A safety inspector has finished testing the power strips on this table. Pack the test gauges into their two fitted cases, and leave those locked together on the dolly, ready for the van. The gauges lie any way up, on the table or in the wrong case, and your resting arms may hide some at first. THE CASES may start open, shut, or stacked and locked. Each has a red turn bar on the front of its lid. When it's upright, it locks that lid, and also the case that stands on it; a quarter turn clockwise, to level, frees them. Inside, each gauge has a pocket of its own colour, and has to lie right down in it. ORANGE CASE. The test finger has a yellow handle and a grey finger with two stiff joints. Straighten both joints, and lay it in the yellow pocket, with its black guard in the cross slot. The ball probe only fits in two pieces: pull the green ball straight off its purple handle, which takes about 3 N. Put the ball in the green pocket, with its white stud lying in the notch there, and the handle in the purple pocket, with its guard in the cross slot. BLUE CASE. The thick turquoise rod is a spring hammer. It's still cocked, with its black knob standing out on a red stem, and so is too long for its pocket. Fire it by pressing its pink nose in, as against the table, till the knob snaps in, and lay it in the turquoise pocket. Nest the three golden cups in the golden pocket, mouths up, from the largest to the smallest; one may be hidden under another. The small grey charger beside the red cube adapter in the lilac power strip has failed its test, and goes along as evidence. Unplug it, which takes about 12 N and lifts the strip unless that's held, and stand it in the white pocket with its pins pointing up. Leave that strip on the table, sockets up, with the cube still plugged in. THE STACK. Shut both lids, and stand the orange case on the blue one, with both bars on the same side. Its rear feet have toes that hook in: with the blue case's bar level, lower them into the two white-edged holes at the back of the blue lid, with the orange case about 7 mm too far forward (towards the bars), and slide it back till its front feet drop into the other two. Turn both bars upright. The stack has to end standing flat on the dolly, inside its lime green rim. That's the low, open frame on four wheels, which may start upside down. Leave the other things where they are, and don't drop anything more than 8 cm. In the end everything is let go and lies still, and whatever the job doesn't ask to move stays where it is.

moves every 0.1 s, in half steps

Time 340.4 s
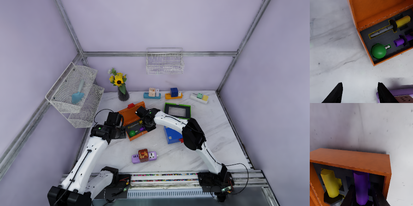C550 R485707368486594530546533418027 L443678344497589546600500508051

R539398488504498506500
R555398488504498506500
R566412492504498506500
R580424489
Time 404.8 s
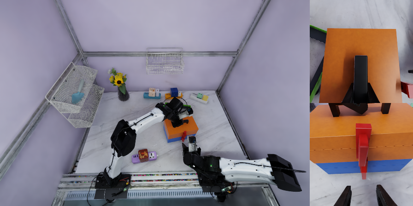C550 R548697334480545587598503521039 L543681362559580513521501402016

R508508497497500492500 L503498497
R506502500 L503498497
R504498502 L503498497
R499496502
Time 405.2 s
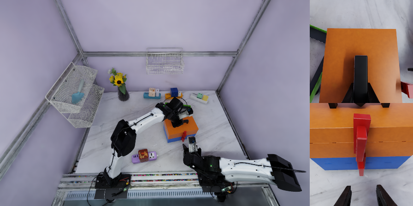C550 R550698333481547586598500522039 L543681362559580513521501402016

R498494504
R498494504
R497494503
R497494501
R497494501
R497492503
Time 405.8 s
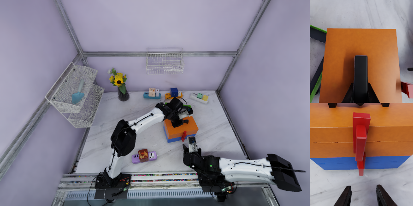C550 R550698333481547586598500522039 L544681362559580513521501402016

R497492503
R497492503 L501498498498500499525
R499494502 L501500498500500500525
R499496502 L496494500502500501521
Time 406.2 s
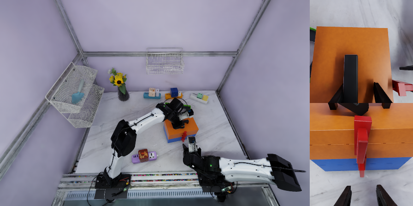C550 R549698333481547586598500522039 L544681358559580507520495402040

L487486521510496502500
R498474504496500498500 L465460516512496503500
R498452506493498497500 L444434510512496503500
R497440507489498495500 L420424500512496503500
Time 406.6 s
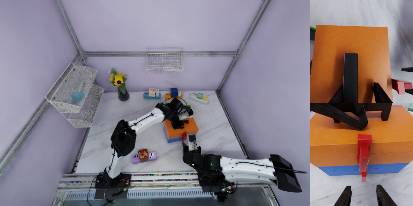C550 R548691334481545587598504520039 L542681358559581506520493402040

R503450503485496490500 L402414491513498501500
R508478497482492482500 L402416491515498500500
R509496495480490481500 L404426487518498499500
R506504496482490482500 L404440487517498500500
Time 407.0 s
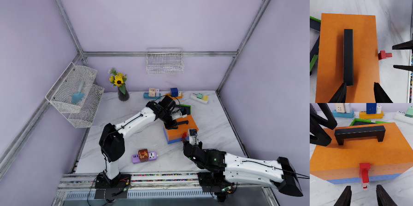C550 R548682336482549585598503519039 L530673351559581503519490402040

R503504497483490484500 L403452493519498501500
R499510502486490488500 L399454509523494501500
R497518507487492488500 L396460512525494502500
R496524509489492491500 L401464509525494502500
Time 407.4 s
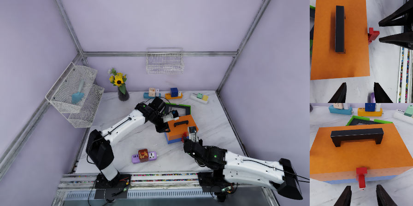C550 R549682338484553583598500519039 L517670345559581501519488403040

R490524513491490494500 L402468508525494502500
R485522516494490498500 L399476504527496502500
R483524515496490500500 L400482502526496504500
R485528509494490498500 L400486502526496504500
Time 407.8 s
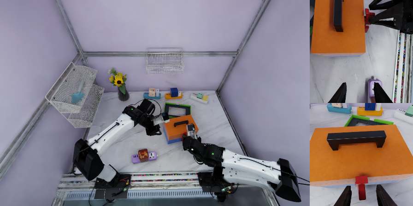C550 R548683342485554583598499519039 L505668340560580502519488403040

R490528503494490498500 L400490501524496503500
R492524499494492498500 L400496501524496503500
R495524496494492498482 L398498497524498505500
R496524494493492497482 L401498494526500506500
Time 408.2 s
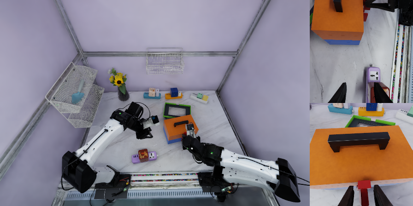C550 R547683343483553583598500520027 L491669336561579503521488403040

R499524493493492497490 L405498494525500508500
R499524493493494497500 L427498498523500507500
R499520493495494496485 L435498501522502509500
R498512495496496498485 L438502503520502508500
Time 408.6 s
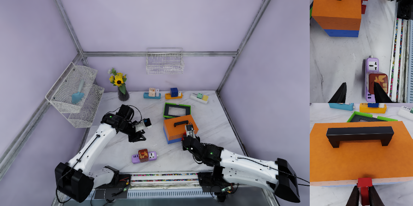C550 R547686342482555581598499522017 L483670333562578504520489403040

R499508497498498499491 L438504505520500510500
R499508497498498499491 L442502504520500510500
R499506497498498499491 L451500504521500511500
R499506497 L455500505521500511500
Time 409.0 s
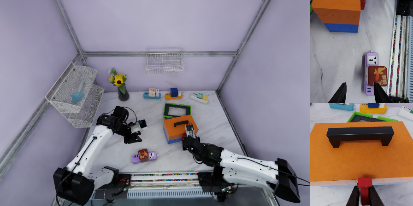C550 R547686342482555582598499522017 L478670331563578505520490403040

R499506497 L457502506519500512500
R499506497 L457500511519498512500
R501506498 L457502511519498512500
R501506498 L458502509519498512500
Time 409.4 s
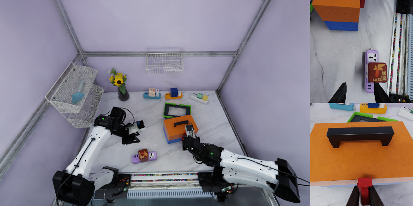C550 R547686342482555582598499522017 L475670330563577505520490402040

R501506498 L463502511519498512500
R501506498 L469502513519498512500
R501506498 L472502515516498513500
R501506498 L472502515516498513500
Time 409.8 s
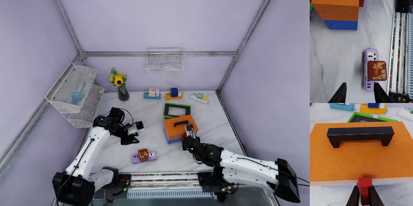C550 R547686342482555582598499522017 L474670330563577505519490402040

R501506498 L472500517516498513500
R501506498 L472500517519496512500
R501506498 L474500515516496513500
R501506498 L480502511513498512500
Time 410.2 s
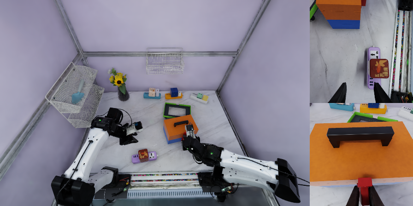C550 R547686342482555582598499522017 L472670330562578509520496402040

R501506498 L485506509507498509500
R501506498 L490506509504498506500
R501506498 L495504507
R501506498 L498502504
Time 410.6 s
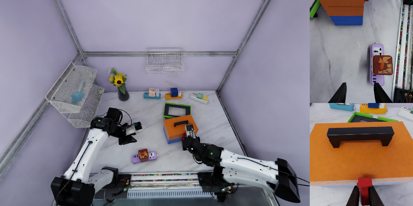C550 R547686342482555582598499522017 L471670331559580511520499402040

R501506498
R501506498
R501506498
R501506498
R501506498
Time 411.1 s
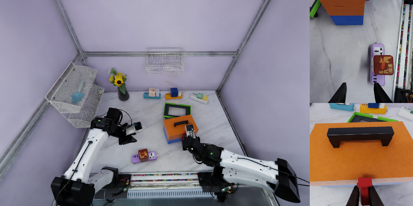C550 R547686342482555582598499522017 L471671331559580511520499402040

R501506498498500499514
R501506498498500499510
R502506494498498499507
R502494494501498503500
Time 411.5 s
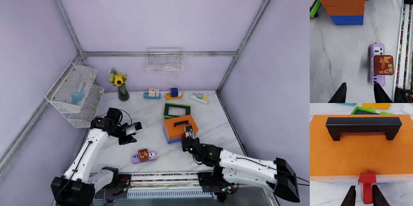C550 R546688341481558579597499524026 L471671331559580511520499402040

R503492493
R505490493504498506500
R505488498504500506489
R504486500505502504489
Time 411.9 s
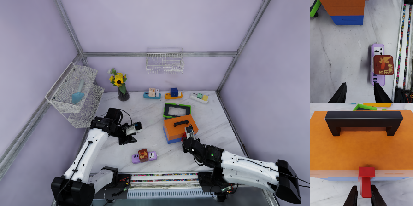C550 R547689340479558578597500526019 L471671331559580511520499402040

R499484502505502504494
R501484503506504502500
R502484505504504502500
R502484505504504502500
R503486503504504502491
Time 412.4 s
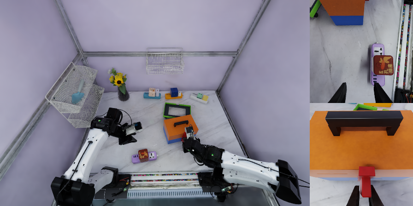C550 R547689340478558578596500526013 L471671331559580511520499402040

R502486505504504502491
R500486504
R500486504
R500486504
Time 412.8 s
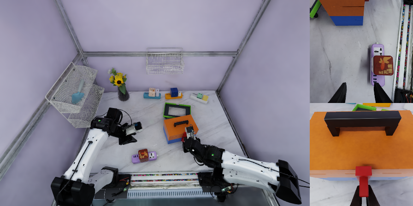C550 R547689340479558578597501525009 L471670331559580511520499402040

R500488504
R500488504
R498490504505502498500
R498490504507502494500
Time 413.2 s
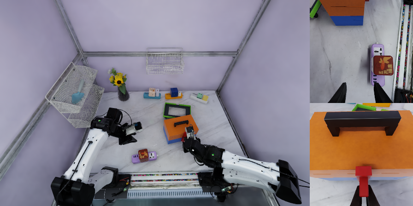C550 R547689340479558578597500525009 L471670331559580511520499402040

R500490506508502490500
R500492506508500490500
R501492507506500491500
R501492507505500493500
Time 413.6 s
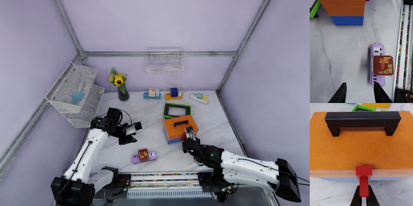C550 R547688339480558579597499525009 L471670331559580511520499402040

R501492507507500494500
R501494507507500494500
R501494507507500494500
R501494507507500494500
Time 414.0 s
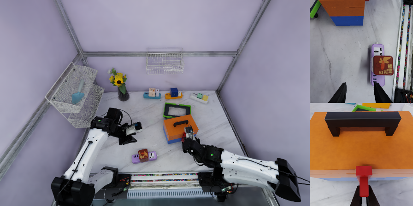C550 R547688339481558579597497525009 L471670331559580511520499402040

R502494505504502495500
R504496506
R504496506
R505498504
